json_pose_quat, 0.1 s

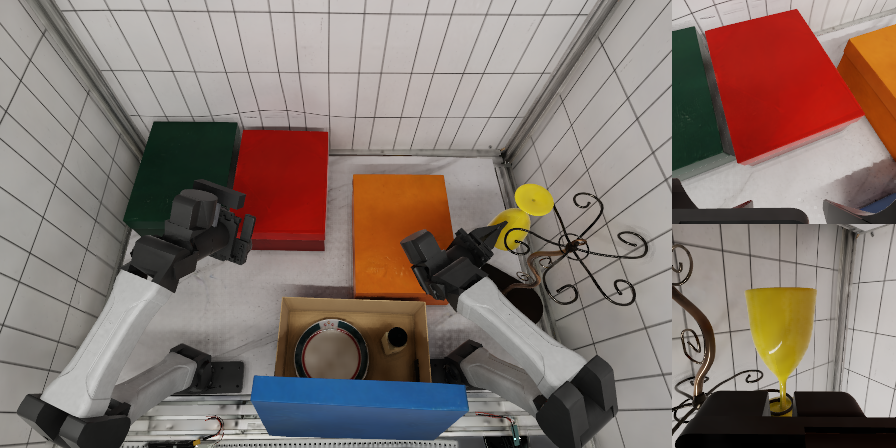R 251 -350 298, 57 -82 -9, 82 57 0, 0. L 251 203 224, 63 -26 -74, -38 -93 0, 66. Camera -87 -1 959, 46 -2 -89, -1 -100 1
{"right": {"position": [0.251, -0.350, 0.298], "rotation": [0.599, 0.342, 0.653, -0.314], "gripper": 0.000}, "left": {"position": [0.251, 0.203, 0.224], "rotation": [0.071, 0.915, -0.178, 0.356], "gripper": 0.066}}

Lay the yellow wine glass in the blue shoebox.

{"right": {"position": [0.248, -0.350, 0.298], "rotation": [0.604, 0.336, 0.645, -0.325]}, "left": {"rotation": [0.070, 0.915, -0.177, 0.357]}}
